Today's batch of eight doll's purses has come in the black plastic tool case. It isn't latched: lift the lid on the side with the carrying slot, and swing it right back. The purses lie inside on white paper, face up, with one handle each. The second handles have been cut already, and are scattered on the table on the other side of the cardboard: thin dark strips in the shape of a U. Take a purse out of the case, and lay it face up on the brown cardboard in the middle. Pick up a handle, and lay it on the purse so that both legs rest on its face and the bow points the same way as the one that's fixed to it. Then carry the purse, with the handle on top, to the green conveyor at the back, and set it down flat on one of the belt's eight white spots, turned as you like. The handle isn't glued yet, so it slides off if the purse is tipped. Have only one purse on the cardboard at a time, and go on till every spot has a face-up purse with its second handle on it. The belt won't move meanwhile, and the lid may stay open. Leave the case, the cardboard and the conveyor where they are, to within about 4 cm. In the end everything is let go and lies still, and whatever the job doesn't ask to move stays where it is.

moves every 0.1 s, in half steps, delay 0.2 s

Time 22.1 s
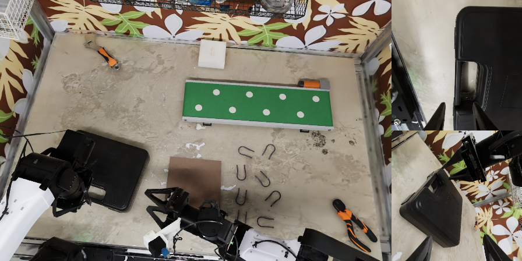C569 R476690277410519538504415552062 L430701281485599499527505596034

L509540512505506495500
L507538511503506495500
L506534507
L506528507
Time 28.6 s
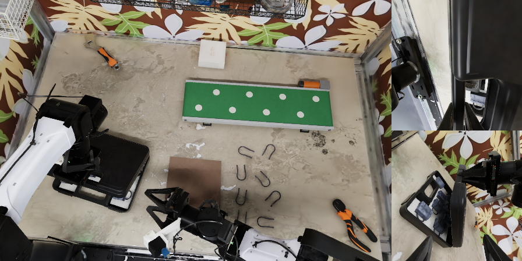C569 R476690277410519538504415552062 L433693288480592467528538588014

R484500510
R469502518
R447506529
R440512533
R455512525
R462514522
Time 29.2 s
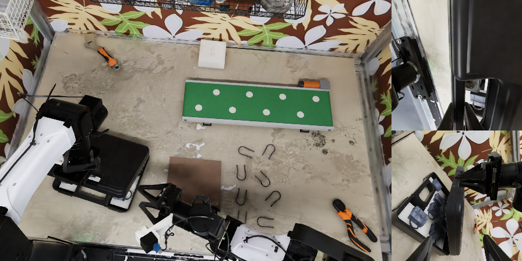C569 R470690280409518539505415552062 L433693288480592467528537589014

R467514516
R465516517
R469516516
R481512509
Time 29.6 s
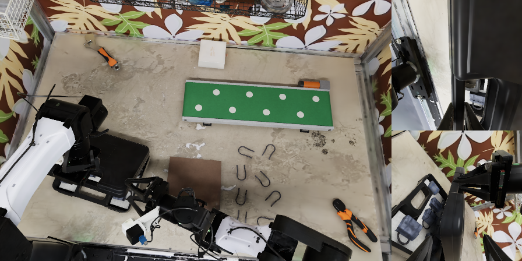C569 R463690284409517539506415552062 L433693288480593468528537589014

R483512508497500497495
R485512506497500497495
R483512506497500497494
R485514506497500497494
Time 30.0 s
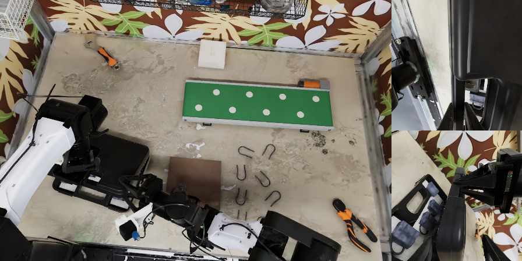C569 R459691286409518539505415552059 L433693288480593468528537589014

R485514506497500497494
R485514506497500497494
R488512503497500497494
R494510501500500498494
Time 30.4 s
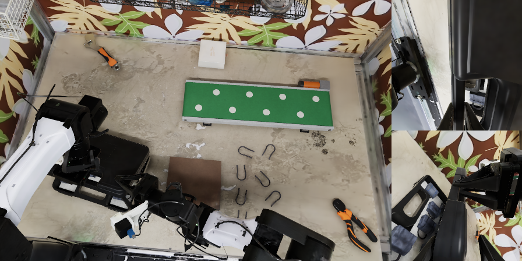C569 R457692287409518538505415552050 L433693288480593468528537589014

R498510500500500498494
R500510500500500498495
R500508500
R500508500
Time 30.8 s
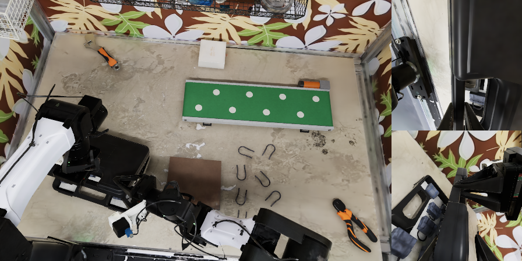C569 R456692287410519538504415552041 L433693288480593468528537589014

R500506500
R500504500
hold
hold
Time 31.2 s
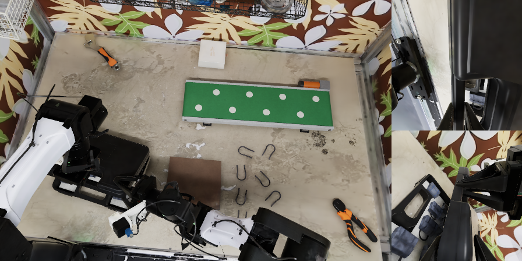C569 R456693287410520538504415553040 L433693288480593468528536589014

hold
L500502500500500500516
L500502502500500500516
L503502495497498497509
L506500484490498494500
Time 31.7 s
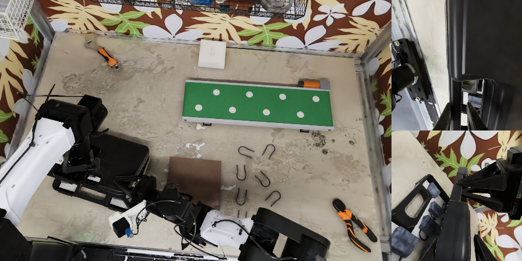C569 R456693287410520538504415553040 L432693290478593471528534590025

L508500484490498494500
L508500484490500494500
L512486489496500493500
L513472495502500491500
L510456491514500490500
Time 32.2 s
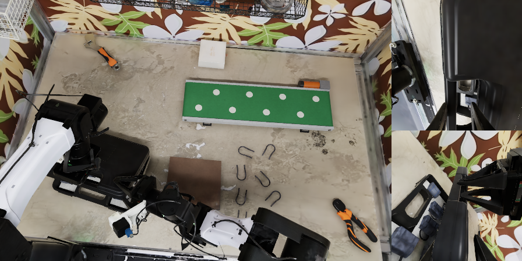C569 R456693287410520538504415553040 L432693290478593472528533590030

L505442488526500488500
L493450465534500486500
L485464446536500485500
R501498504488502501500 L480482435532500488500
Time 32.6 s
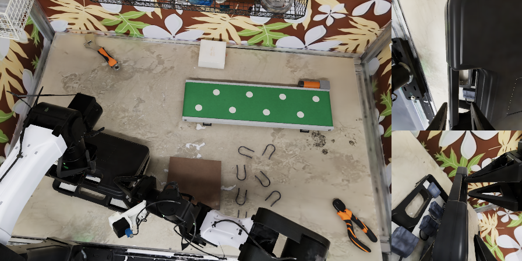C569 R456693287410520538503415553040 L433687290483597482528522593030

R504496507476502502500 L481488445532502488500
R506486517464504503500 L489494472520504491500
R510472524456506506500 L498500492509504494500
R515452536451508510500 L503504505
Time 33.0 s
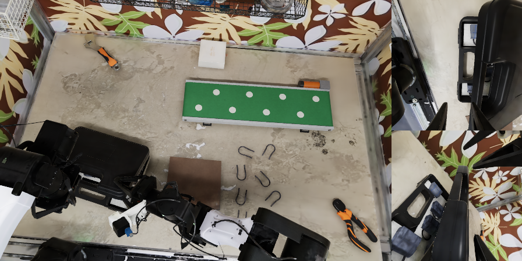C569 R456695287410522537503418557040 L429683279489599502528502596030

R518434547448512515500 L506508507
R522432556444514516500 L506506507
R523434560442514516500 L503502505
R526438564442514516500 L503502505
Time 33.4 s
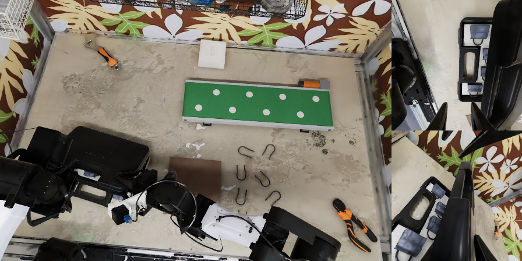C569 R456692290410528534506432573040 L429683278490599504529500596030

R528442563442512514500 L503502503
R528448563442512514500
R530454563442510514500
R531460560439510513500
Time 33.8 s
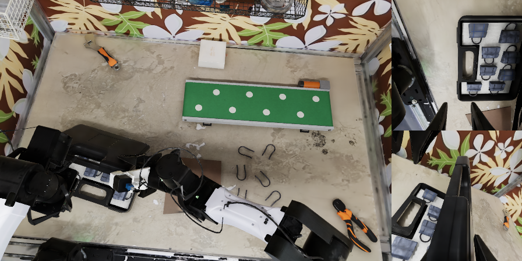C569 R458685300410531532515454587040 L429683279491600504530499595030

R531466558439508513500
R528476557439506513500
R523486554439504513500
R521504554437504511500
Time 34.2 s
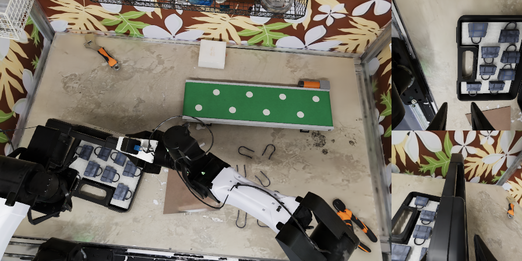C569 R462678311410532530524478594040 L430683279491600504530499595030

R523514552434502510500
R525520552434502510500
R525522552434502510500
R524528550437502511500
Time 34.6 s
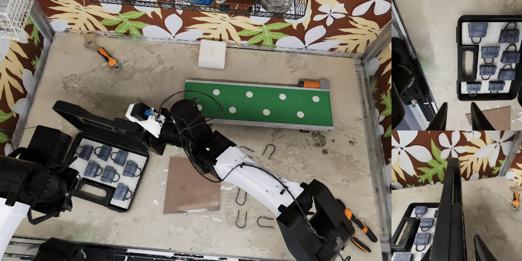C569 R465676322409532526529504596040 L430683279491600504530499595030

R524532548437502511500
R523536544435502512500
R523538544435502512500
R521538542437502513500
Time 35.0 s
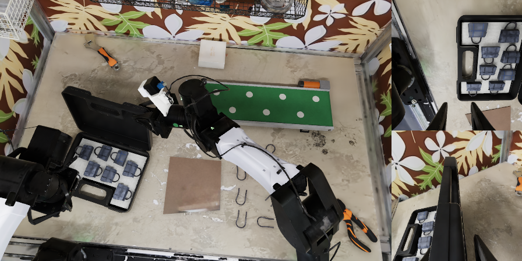C569 R468679332408532521531530590040 L430683279491600504530499595030

R520540540437502513500
R522544538437502513500
R518546533437502513500
R517546527441500512500
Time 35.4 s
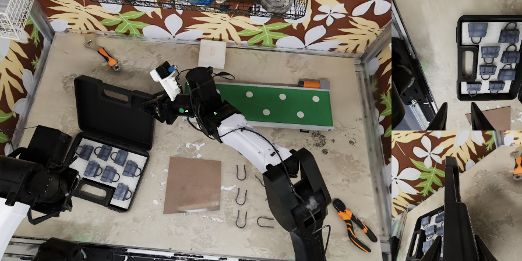C569 R470685342406531517532555577040 L430683279491600504530499595030

R515542519448500513500
R511532512455498511500
R508524506463498509500
R505514503471496509500
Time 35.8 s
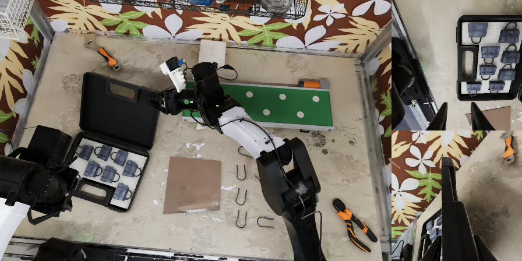C569 R473692348406530514532573560040 L430683279491600504530499595030

R504510501477496508500
R504510499479496507500
R503506497485494506500
R503506497487494505500
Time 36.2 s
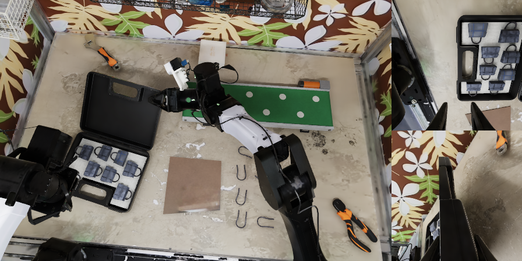C569 R474696350405529513531581550040 L430683279491600504530499595030

R503508497487494505500
R504510499487494505500
R503508497489494505500
R503504495491494504500
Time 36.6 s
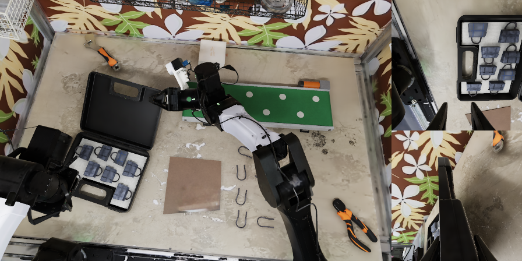C569 R474698351405529512531583546040 L430683279491600504530499595030

R502498493495494503500
R502496493495494505500
R502496493495494505500
R502494493497494505500
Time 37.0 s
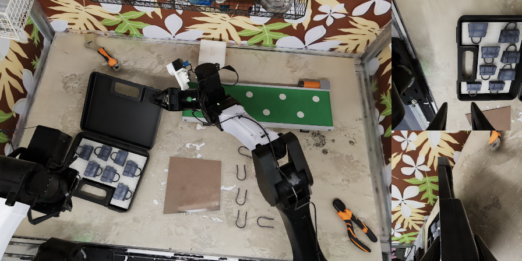C569 R474699352405529512531584544040 L430683279491600504530499595030

R502496493497494503500
R502496493497494503500
R501496494
R499498496
